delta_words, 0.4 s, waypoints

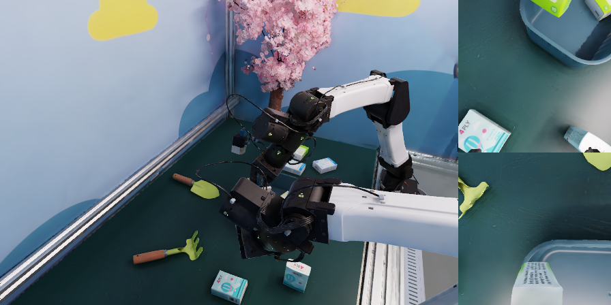R 67 485 580, -48 88 4, 43 20 88, 20. L 72 483 399, -6 79 61, 98 -7 18, 68. Camera 651, 0 56 83, 100 0 0

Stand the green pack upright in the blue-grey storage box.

R right 3 down 10 away 9 tipaway 11 cw 1 tipright 6 close 3 L left 7 down 8 near 29 tipnear 4 ccw 8 tipleft 2 open 1
